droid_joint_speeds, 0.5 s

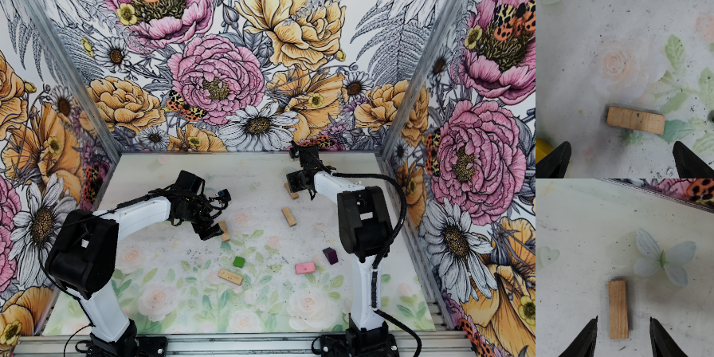R joints 13 122 88 -18 -3 -6, 529 -173 78, 59 19 -78, 33 -94 1, 48. L joints -21 104 66 -27 18 39, 366 108 72, 27 -43 -86, -89 -46 -5, 93. Camera -139 -58 884, 65 -1 -76, -1 -100 0

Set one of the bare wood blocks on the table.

[0.01, 0.12, 0.14, -0.10, -0.02, -0.05, 0.50, -0.04, 0.14, 0.12, -0.09, -0.01, 0.15, 0.00]
